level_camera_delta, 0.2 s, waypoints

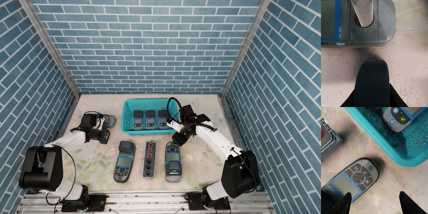R 111 759 421, -26 94 21, 64 1 77, 71. L -343 836 483, 5 87 50, 100 0 -9, 41. Camera 890, 1 76 64, 100 -1 0

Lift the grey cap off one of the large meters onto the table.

R500500500500500500501 L500500500500500500523
